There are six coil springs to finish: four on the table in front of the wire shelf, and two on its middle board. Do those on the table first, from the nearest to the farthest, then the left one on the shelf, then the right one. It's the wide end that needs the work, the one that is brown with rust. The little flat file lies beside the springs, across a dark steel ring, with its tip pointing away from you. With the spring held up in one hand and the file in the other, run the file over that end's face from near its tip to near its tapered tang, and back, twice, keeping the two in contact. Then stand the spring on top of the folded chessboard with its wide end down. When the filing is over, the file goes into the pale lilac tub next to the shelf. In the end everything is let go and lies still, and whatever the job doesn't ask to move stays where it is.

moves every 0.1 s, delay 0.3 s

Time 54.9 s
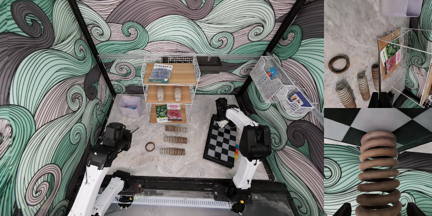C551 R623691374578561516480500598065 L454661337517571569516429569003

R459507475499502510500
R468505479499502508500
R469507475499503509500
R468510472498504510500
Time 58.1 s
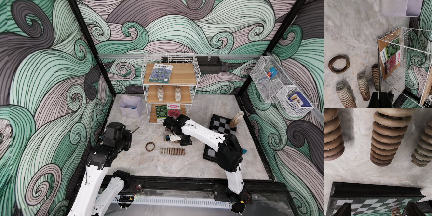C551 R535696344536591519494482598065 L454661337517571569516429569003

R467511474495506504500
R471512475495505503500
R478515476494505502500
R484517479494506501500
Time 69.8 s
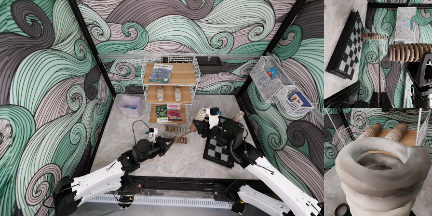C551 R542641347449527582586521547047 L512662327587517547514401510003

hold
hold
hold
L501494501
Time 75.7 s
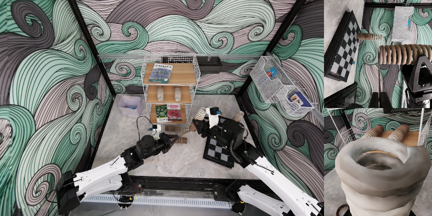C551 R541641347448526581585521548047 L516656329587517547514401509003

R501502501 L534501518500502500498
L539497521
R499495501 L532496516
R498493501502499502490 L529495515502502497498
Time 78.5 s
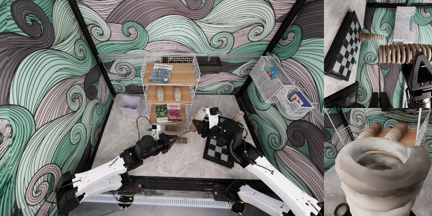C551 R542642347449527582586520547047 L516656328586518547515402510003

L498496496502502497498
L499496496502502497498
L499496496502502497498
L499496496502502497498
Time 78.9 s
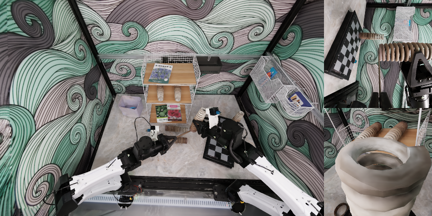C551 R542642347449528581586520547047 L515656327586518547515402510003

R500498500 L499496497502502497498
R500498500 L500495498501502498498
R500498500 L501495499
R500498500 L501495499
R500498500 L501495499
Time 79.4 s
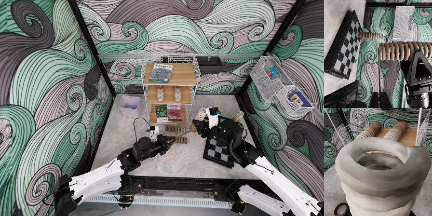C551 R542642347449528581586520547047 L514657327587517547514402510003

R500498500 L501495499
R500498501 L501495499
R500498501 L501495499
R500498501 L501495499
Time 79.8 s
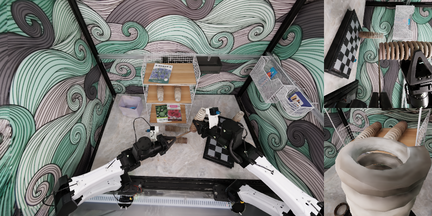C551 R542642347449528581586520547047 L514657327587517546514402510003

R500498501 L501495500
R500498501 L501496500
R500498501 L501495500
R500498500 L500496500
L500496500
R500498500 L500496500
L500496500
L500496500
L500496500
L500497500
L500497500
R509497511500505499490 L486502500499497501498
R518494522499510498490 L472507500496494504498
R524505529498516497490 L464509506493490507498
R530522533496520495490 L463518513488486512498
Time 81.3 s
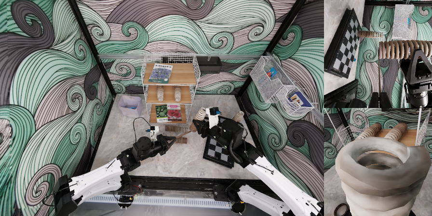C551 R542641347449527582586520547047 L514656327587516546514401509003

R527534527494518494490 L471527516484487515498
R529536526495519494490 L469547515478485521498
R532531525498521495490 L463569514472484527498
R526519519501517498490 L470575509473487526498
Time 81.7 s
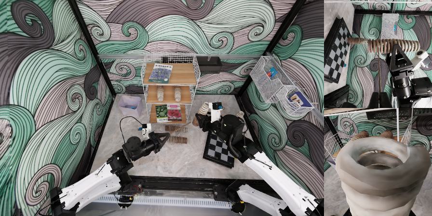C551 R547640355460528587591519536047 L505643328585507553505400505003

R518506513503512500490 L479573506476491523498
R515500512504510501490 L481571503476492521498
R522503518505514501490 L469568504474488522498
R531511526504519499490 L457566504472483524498
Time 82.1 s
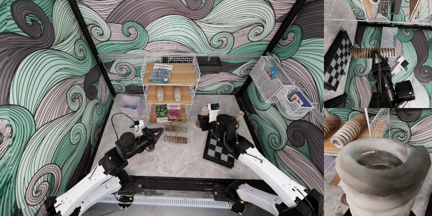C551 R554652360476537590597513521047 L497641332578513561508401511003

R531514525503520499490 L458564502473484523498
R534517525503521498490 L456568499471484524498
R525509516504516500490 L466569498473487522498
R529508519505518499490 L460567496472485522498
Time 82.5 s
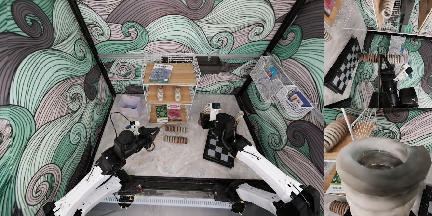C551 R561655366489537592599510508047 L490643334570524567514403520003

R527505517505517500490 L464566495472487521498
R532511522504520498490 L456565496470483522498
R536516523503522498490 L453564494469482522498
R529510518504518498490 L462564492471486520498
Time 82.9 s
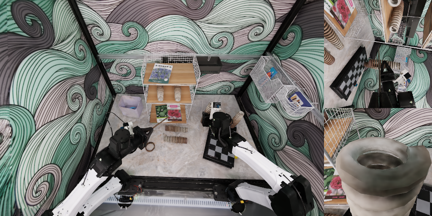C551 R566660370500538593600508497047 L483645335563532571517405528003

R527505514505516499490 L466565490471488519498
R529502516506517499490 L463565489469487520498
R535506520506521498490 L455562490468484521498
R535511520505521497490 L456560489469484521498
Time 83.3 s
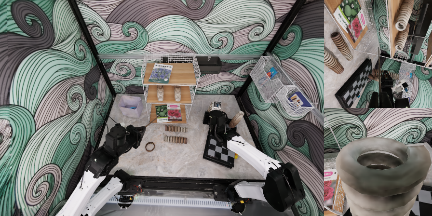C551 R573667376516540590598503481047 L474645337551541576518409537003

R540510521505523496490 L467560485471489518498
R541504521507524496490 L477559482473494516498
R537496519509522497490 L482556481475496514498
R540497518509524496490 L483553482477496513498
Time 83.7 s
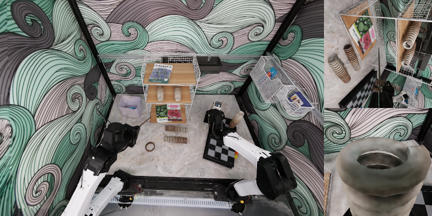C551 R580674381529540587595499468047 L466647339538550577518414547003

R540499515508524496490 L484551483477496512498
R539501514508523496490 L485551484478496512498
R534505509507520496490 L486548484479496511498
R528506504506516496490 L488542483481497509498
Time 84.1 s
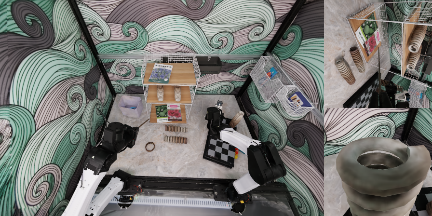C551 R590679387545537581588495453047 L465649339536554576520416550003

R522505502506514497490 L490534482484499507498
R519503501506512497490 L493524484488499505498
R517501500505511498490 L495517487491500503498
R517500500505510498490 L496512489493500502498
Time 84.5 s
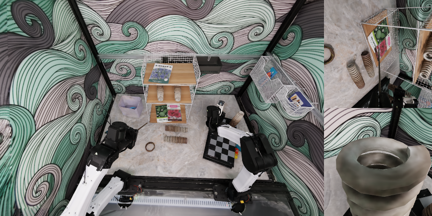C551 R597684391557534575581494441047 L463656338530563571524423559003

R517500499505510498490 L498508492495500501498
R516500499504510498490 L499505495
R515502499504510498490 L500502498
R515501498503510498490
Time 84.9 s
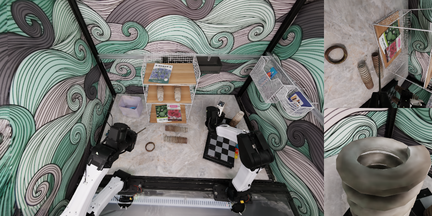C551 R599687392560533573578494438047 L461661336527570567526428565003

R513499497503509498490
R512497496503508498490 L501498501
R512495496503507498490 L501498500
R511495497503507498490 L501498501
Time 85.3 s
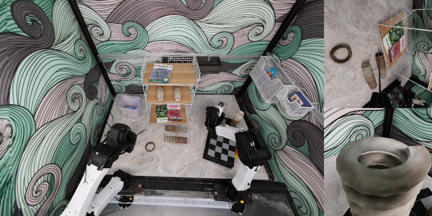C551 R600689393562532571576494436047 L461662335526571565526430566003

R511496496503507498490
R511496496502507498490
R510497496502506498490
R507498497501505498490
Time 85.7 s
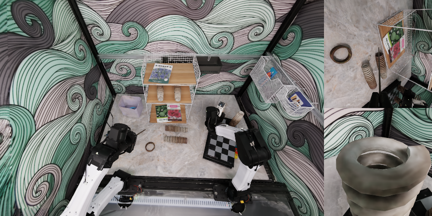C551 R601689393563531571576495435047 L461662335526571565526430566003

R504500498
R501500499
R499500500
hold
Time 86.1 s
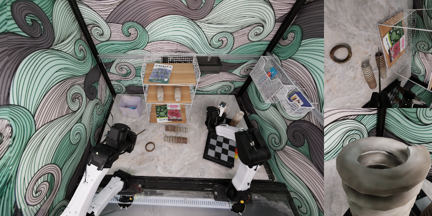C551 R603688392568528568572494431047 L461662335526571565526430566003

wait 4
R500504500
R500507500
R499509500
R499511500
R499512499
R500512499
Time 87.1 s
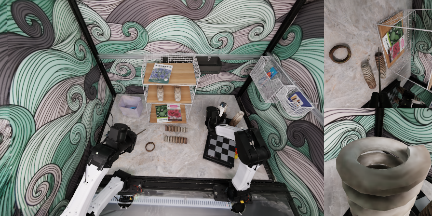C551 R604688392568528567571494430047 L461662335527571565526430566003

R500512498
R501514497
R500517496
R500519495
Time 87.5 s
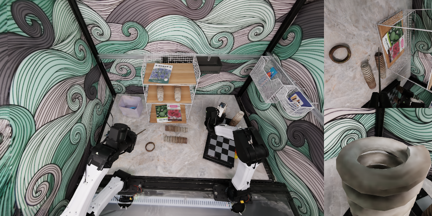C551 R604690393569527567571495430047 L461662335527571565526430566003

R500522494496499500490
R501524494495499500490
R501524493495498500490
R500524492494498500490
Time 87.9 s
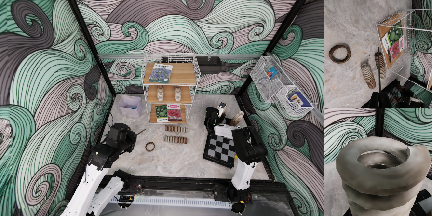C551 R604690394569525568571498429047 L461661335527571565526429566003

R499524492493497500490
R498524493492497499490
R499524493492497499490
R499524492492497499490
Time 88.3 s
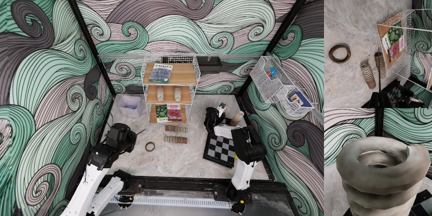C551 R604690394569524568570500429047 L461661335527571565526429566003

R499524493492497499490
R500500500500500500490
R500500500
hold
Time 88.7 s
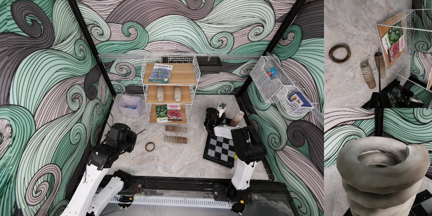C551 R604690393569523569570501429047 L461661335527571565526429566003

hold
R500501500499500500520
R500501500499500500520
R500501500499500500516
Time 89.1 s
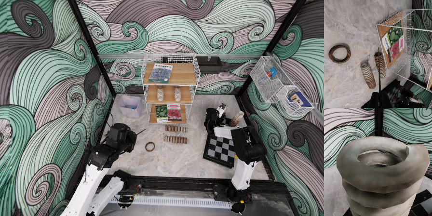C551 R604689393569522569570502429047 L461661335527571565526429566003

hold
hold
hold
R489498490497499499500
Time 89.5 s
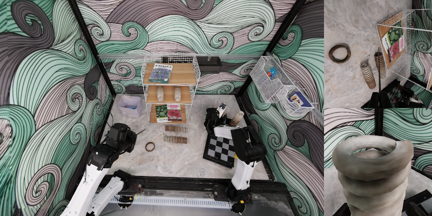C551 R604690393569522569570502429065 L461661335527571565526429566003

R479495481495497498500
R472495473490494496500
R468492468486491494500
R474492470483490492500
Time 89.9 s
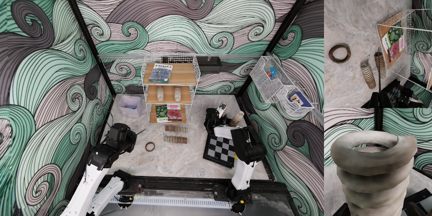C551 R603691392569524568570500429065 L461661335527571565526429566003

R480497472480489490500
R483505475477487489500
R481509476476485489500
R478509478476483490500
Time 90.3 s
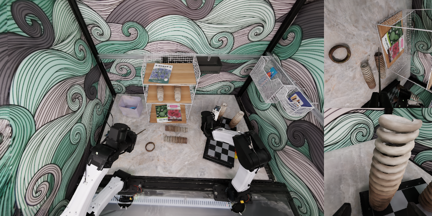C551 R593690385564530571577488437065 L461661335527571565526429566003

R475508479476482491500
R473507480477481491500
R471505481477480492500
R467502483478479492500
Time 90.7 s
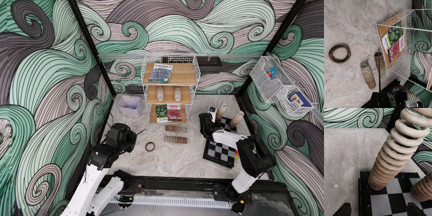C551 R588692380558540571581468452065 L461661335527571565526429566003

R464497485480479494500
R461494486481478494500
R461493485481478495500
R461494484480478494500
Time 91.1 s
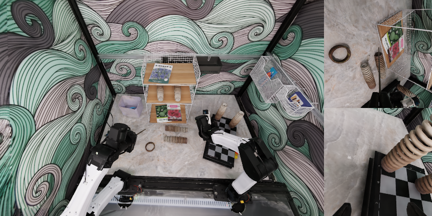C551 R579696374548554570585451479065 L461661335527571565526429566003

R461494483480478494500
R461496483480478494500
R463500482479478494500
R465505482477479493500
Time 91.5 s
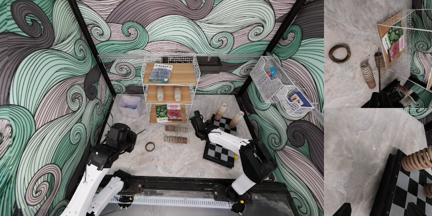C551 R567695371537564568584446506065 L461661335527571565526429566003

R466510482476479491500
R467512481475479491500
R468512480475479491500
R469510480476479491500
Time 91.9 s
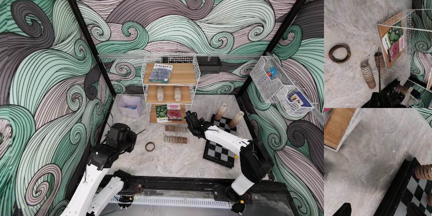C551 R556694369528572563579445527065 L461661335527571565526429566003

R470509480476479491500
R470508479476478491500
R470508478475478491500
R471507476475477491500
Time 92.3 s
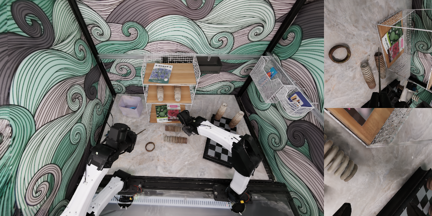C551 R546696367523582552568448552065 L461661335527571565526429566003

R471506473475477491500
R473506470475477492500
R474506468475477492500
R477507467476477492500
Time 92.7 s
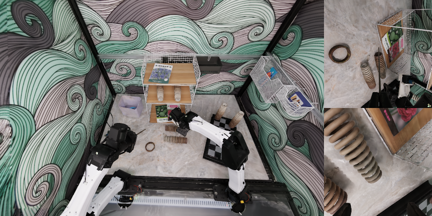C551 R535697365520590539553456573065 L461661335527571565526429566003

R481507467477479492500
R486507469480482493500
R491508472482485494500
R495509475485488495500
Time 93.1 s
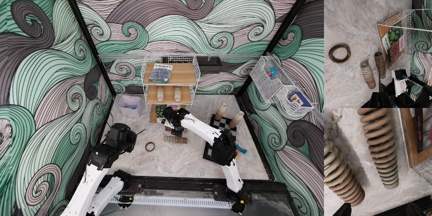C551 R525698361518595527535469588065 L461661335527571565526429566003

R497509478487490496500
R496509480488491497500
R495508481489491497500
R494508482490491498500
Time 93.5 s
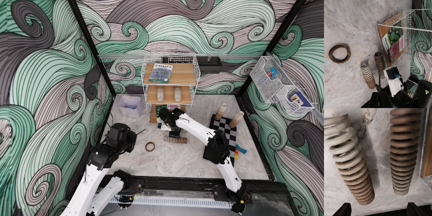C551 R521700357519597518523478595065 L461661335527571565526429566003

R494508482490491498500
R496506484491493498500
R498504486493495498500
R500503487494496498500
